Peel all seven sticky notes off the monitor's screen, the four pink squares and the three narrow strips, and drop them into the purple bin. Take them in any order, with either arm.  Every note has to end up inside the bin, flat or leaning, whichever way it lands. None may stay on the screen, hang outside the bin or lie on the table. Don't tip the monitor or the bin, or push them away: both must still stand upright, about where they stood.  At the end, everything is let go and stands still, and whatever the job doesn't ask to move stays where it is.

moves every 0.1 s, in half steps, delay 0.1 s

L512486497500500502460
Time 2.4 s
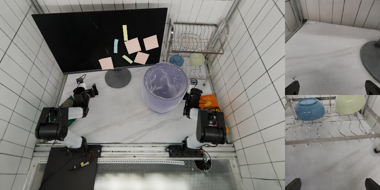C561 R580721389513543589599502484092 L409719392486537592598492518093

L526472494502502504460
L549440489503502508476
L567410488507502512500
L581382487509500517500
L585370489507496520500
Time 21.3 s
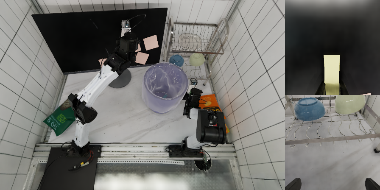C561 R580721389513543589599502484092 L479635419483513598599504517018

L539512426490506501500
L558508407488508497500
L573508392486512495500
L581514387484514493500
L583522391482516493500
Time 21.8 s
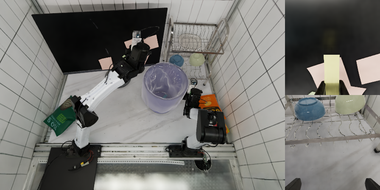C561 R580721389513543589599502484092 L494644407491521597599509508018

L585528397480516493500
L588548403478516495500
L596572408476516500500
L600590408476518504500
L602590408476520502500
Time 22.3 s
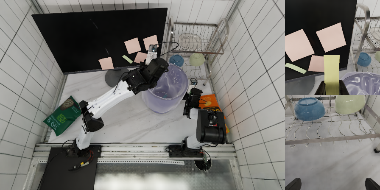C561 R580721389513543589599502484092 L517652385507533594599505491018

L590576416480520501500
L579558425482518497500
L554540443486512497500
L539526458490508495500
L518516473492504497527
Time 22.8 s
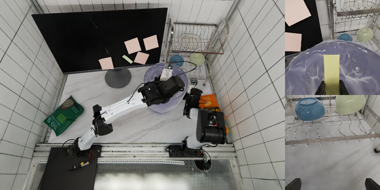C561 R580721389513543589599502484092 L532664373518542589598504479018

L507508482496502500527
L501504488498500500517
L501502490
L501502490
L501502490
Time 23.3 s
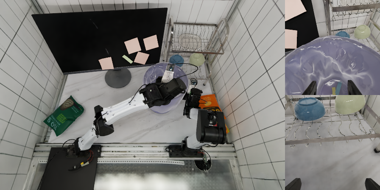C561 R580721389513543589599502484092 L534665371519544588597503478044

L501502492
L498500494
hold
hold
hold
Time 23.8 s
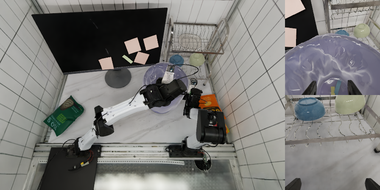C561 R580721389513543589599502484092 L534666370519544588597503477044

L500496502
L500496502
hold
hold
hold
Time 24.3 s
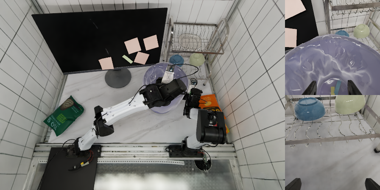C561 R580721389513543589599502484092 L534665370519544588597503477044

hold
L487496509500496498540
L477488519500494496540
L450474535503486492531
L429460548505478490510
L396440568509468483506
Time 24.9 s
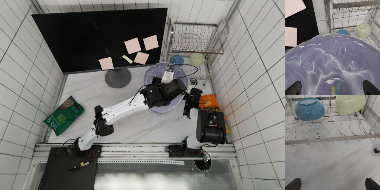C561 R580721389513543589599502484092 L532667371517545588598504479090

L375416576514462475500
L361412579518460469500
L363414579522460465500
L371430582522462465500
L378440586522464465500
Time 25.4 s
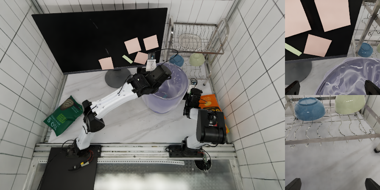C561 R580721389513543589599502484092 L508660389498539592600494505092

L398452586520470467500
L413462583520476471500
L437466570517484477500
L456470559513492481500
L477468541511498485500
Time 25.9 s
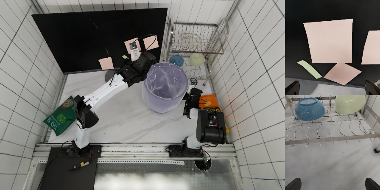C561 R580721389513543589599502484092 L492659405485533593596483521092

L490476531509504491500
L501482518506506492500
L505486512504506494500
L503490508502504496500
L502492506
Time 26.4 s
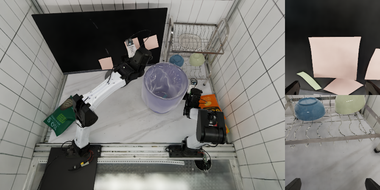C561 R580721389513543589599502484092 L490657409486531594595478522092

L502492506
L502492506
L500492506
L500492506
L500494504
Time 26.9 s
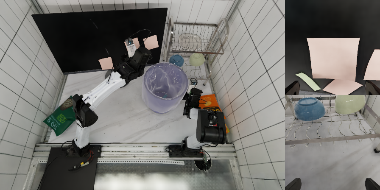C561 R580721389513543589599502484092 L490656410487531594595477521092

L502494500
hold
hold
hold
hold
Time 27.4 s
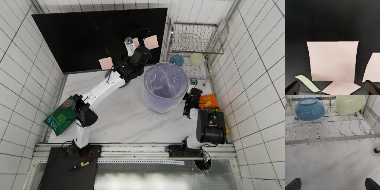C561 R580721389513543589599502484092 L490655410487530595595476520092

hold
L504504504
L505506510
L505508518
L503508522
L498508524500502502500
L494508524
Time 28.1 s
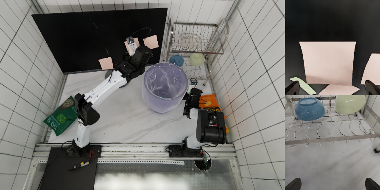C561 R580721389513543589599502484092 L491656412488530595595476520092

L494508524
L496508526
L496510524
L495508520
L493504512
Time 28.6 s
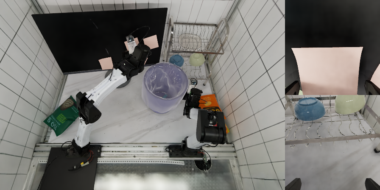C561 R580721389513543589599502484092 L490658417488530595595477520092

L494500508
L494502506500500498495
L496504504500500500495
L496504502500500500490
L496504502500500500490
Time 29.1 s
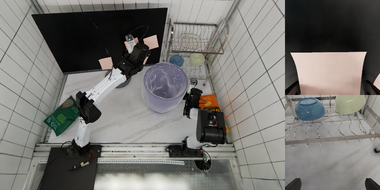C561 R580721389513543589599502484092 L490658418488529595595476519085

L496506502498500500490
L496506500498500500490
L498504500500500500491
L500504498500502500493
L500504498498502500495
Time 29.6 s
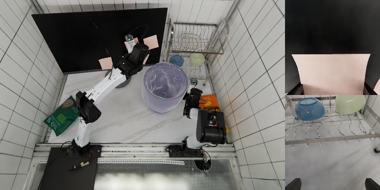C561 R580721389513543589599502484092 L489658418487529595595476520074

L500504498498502500495
L498504498498500502505
hold
hold
L498504498
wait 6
L501500490
L503498484
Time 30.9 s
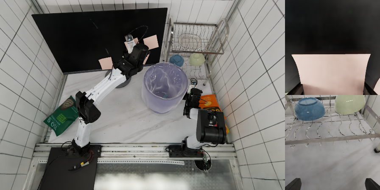C561 R580721389513543589599502484092 L489658418487529595595476520074

L512492467498502502500
L519480451500504500500
L541460428500510500500
L560444408500516500500
L585440393498526502500
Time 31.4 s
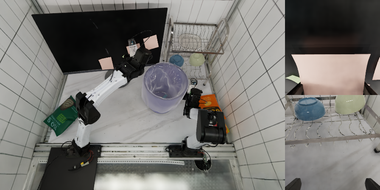C561 R580721389513543589599502484092 L494663410491537592598485515074

L597440386496532506500
L602452384493536510500
L605470386491540513500
L611512393487542519500
L617548399484544525500
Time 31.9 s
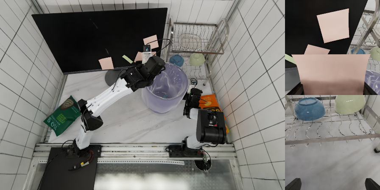C561 R580721389513543589599502484092 L513655388512542590599488493074

L608566411484542525500
L595564420487538521500
L570540442491528511500
L555518459496520506500
L537500480502512500519
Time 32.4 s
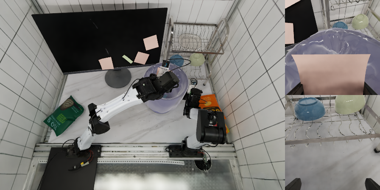C561 R580721389513543589599502484092 L530668370527557578594501467074

L527492492504506496519
L518492497506502496513
L516492499506502496500
L516492499506500496500
L516490499506500496500
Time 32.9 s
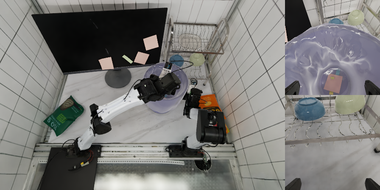C561 R580721389513543589599502484092 L532668369528558577593501464092

L516486501508500495500
L512486503506500494500
L508490506506498496500
L501496508
L500498506
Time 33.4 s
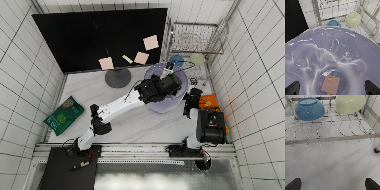C561 R580721389513543589599502484092 L534667369530555578593500464092

L500498504
hold
hold
hold
hold
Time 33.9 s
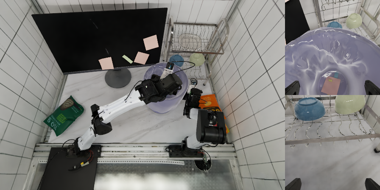C561 R580721389513543589599502484092 L534667369530555578593501464092

hold
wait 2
L482494505500496500500
L465486508502494500500
L431476516504486500500
L403460518508482497500
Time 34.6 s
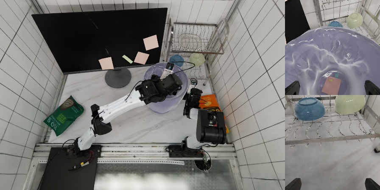C561 R580721389513543589599502484092 L532670369527556578594504465092

L368436530513476487500
L349422537519472479500
L339432538521470477500
L341450538523468477500
L343476536521468479500
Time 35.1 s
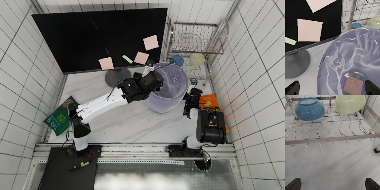C561 R580721389513543589599502484092 L507665374516551584598504479092

L345492538521468479500
L347506542523470481500
L351512545525470482500
L357518547525470484500
L361522549525472484500
